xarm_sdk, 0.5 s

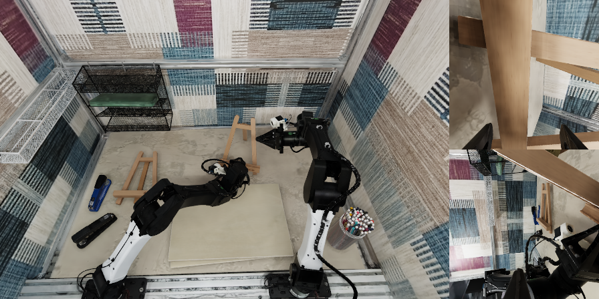R 453 -206 239, 17 97 -19, -4 -18 -98, 0. L 453 -133 65, 88 -25 -40, 39 -9 92, 61. Camera -114 -63 879, 63 -1 -78, -2 -100 -1
right.set_servo_cartesian([452.9, -205.6, 238.6, -100.8, 0.7, -10.2])
right.set_gripper_position(0)
left.set_servo_cartesian([453.4, -133.3, 65.0, 113.7, 1.0, 74.3])
left.set_gripper_position(558)

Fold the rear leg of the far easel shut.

right.set_servo_cartesian([453.6, -206.5, 237.3, -101.0, 0.9, -10.4])
left.set_servo_cartesian([456.1, -133.0, 54.2, 114.8, 0.0, 74.7])
left.set_gripper_position(521)
